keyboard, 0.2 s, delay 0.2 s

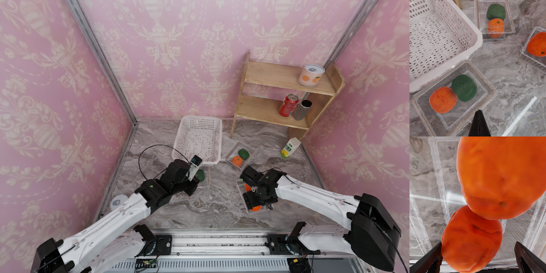R 244 737 210, 9 100 2, 97 -10 22, 85. L -41 633 285, 47 70 54, 76 -1 -65, 0. Camera 798, 0 77 63, 100 0 0

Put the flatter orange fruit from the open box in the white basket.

R> x1
